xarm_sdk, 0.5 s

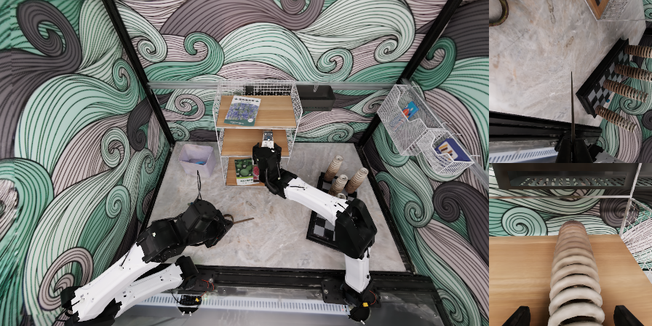R 479 28 279, 98 1 -18, 1 -100 1, 65. L 141 145 246, 47 -53 -71, 48 -53 70, 3. Camera -101 60 897, 61 7 -79, 8 -100 -2
right.set_servo_cartesian([478.8, 27.5, 278.8, 178.2, -79.4, 2.1])
right.set_gripper_position(602)
left.set_servo_cartesian([140.8, 144.8, 246.4, 135.3, 0.3, 41.9])
left.set_gripper_position(26)

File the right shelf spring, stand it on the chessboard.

right.set_servo_cartesian([487.8, 28.1, 282.4, 175.7, -79.5, 5.4])
right.set_gripper_position(610)
left.set_servo_cartesian([140.8, 144.8, 246.3, 135.3, 0.3, 41.9])
left.set_gripper_position(0)
